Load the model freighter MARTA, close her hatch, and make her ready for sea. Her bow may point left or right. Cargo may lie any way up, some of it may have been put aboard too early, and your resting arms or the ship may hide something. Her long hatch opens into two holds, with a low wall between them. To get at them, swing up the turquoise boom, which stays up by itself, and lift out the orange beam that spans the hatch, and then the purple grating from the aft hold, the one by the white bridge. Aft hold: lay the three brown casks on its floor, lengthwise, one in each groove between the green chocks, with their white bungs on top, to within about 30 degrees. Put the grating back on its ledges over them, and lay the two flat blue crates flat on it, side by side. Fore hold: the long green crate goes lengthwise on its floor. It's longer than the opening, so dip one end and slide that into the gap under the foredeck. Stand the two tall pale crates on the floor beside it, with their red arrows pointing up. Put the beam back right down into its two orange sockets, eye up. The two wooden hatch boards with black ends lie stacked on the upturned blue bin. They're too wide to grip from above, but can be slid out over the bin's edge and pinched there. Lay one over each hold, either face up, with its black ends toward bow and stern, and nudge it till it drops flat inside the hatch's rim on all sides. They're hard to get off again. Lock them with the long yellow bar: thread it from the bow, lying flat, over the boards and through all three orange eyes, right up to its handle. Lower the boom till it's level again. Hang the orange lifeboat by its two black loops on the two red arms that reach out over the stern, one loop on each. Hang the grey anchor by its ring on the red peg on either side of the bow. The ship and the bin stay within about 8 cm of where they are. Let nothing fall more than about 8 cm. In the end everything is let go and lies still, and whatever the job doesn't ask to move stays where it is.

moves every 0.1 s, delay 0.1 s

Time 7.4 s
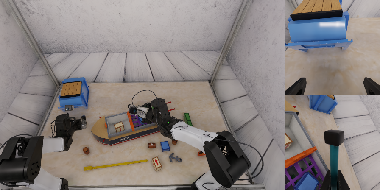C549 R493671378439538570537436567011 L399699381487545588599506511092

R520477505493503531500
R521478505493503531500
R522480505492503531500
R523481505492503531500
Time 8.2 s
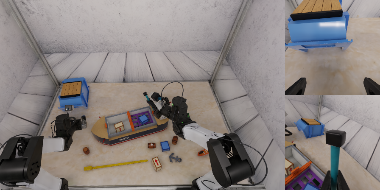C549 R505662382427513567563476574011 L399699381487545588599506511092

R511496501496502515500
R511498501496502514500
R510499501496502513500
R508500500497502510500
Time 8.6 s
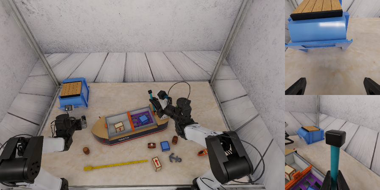C549 R508661383426506566565486574011 L399699381487545588599506511092

R508501500497502510500
R509501501496502510500
R507502500497502508500
R505502500497502506500
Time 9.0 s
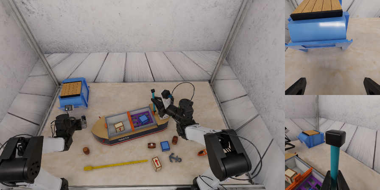C549 R510661383425502566566493575011 L399699381487545588599506511092

R503502499498502504500
R503502499498503503500
R502503499498503503500
R502503499498503502500
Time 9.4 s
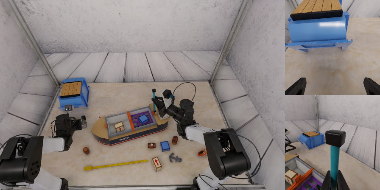C549 R511661383425501566566495575011 L399699381487545588599506511092

R502503499498502502500
R501503499
R500503498
R499503498
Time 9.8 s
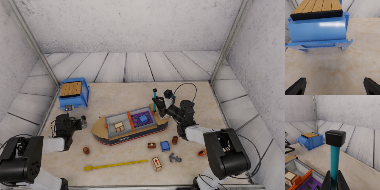C549 R511661384427500568568497573011 L399699381487545588599506511092

R499503498
R499503498
R499503498
R499503498
R499503498
R500503499499500499531
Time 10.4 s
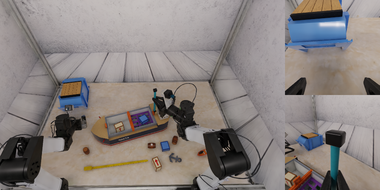C549 R511661384427500568568497573011 L399699381487545588599506511092

R500503499499500499531
R500500499500499499517
R499496500
R498495500
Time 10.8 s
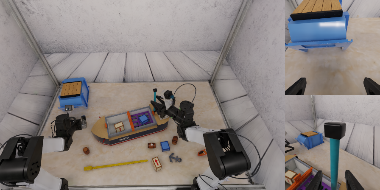C549 R512663383427502569569498573040 L399699381487545588599506511092

R498495500
R502495496
R506496492
R513499486500499500500
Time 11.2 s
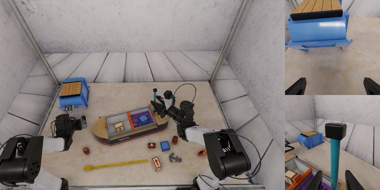C549 R512661383427501568568497573040 L399699381487545588599506511092

R520505481497500500500
R525511481493503499500
R527514481490505499500
R529515483486509499500
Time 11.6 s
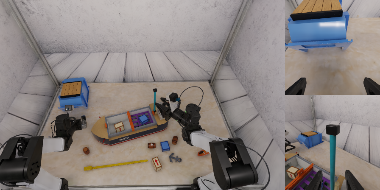C549 R520661377430503571571498570040 L399699381487545588599506511092

R531518484482512498500
R532519485479515498500 L513493498494500496490
R534523486476518498500 L526486496489500491490
R527526491479515498500 L526483498490500491494
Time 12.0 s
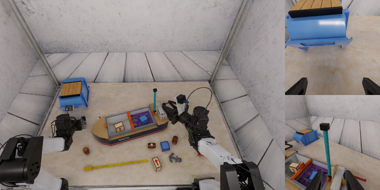C549 R529659371439511578579504561040 L402698380489550586599504510083

R526528492479514498500 L528479497489499490488
R526525493479514498500 L527487491485498490488
R527518492482515498500 L530489489483498491494
R527510492484515498500 L534485488483497491489
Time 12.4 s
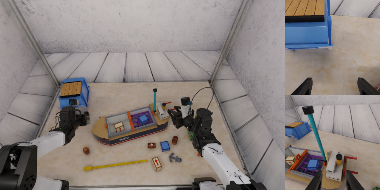C549 R536665368450527582587511549041 L413690381497557582600495508072

R528507492484515498500 L535488487482496491489
R528508492484515498500 L536490485481496491493
R528508491484515498500 L536496485480495492488
R528509489484515498500 L537503484479494494489
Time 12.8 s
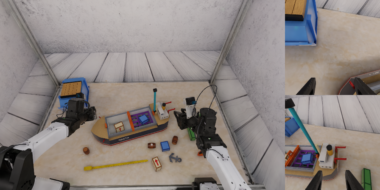C549 R543666365463539584593512535041 L426683380503567574599486509056

R528508489484515498500 L538509484478494496494
R528507489484515498500 L538509483478494497488
R528507488484515498500 L537507485479493499488
R528507488484515498500 L537505485480493500494
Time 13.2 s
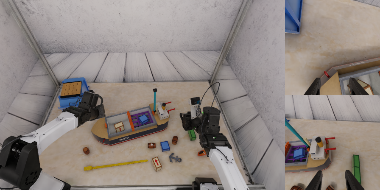C549 R551667362475551582597512521041 L441684378507580560598482513039

R528506487485514498500 L537505485480493502500
R528505487485514498500 L535505485481492503500
R528505487485514498500 L534505485481492505500
R520506491488510498500 L519506486486493505500
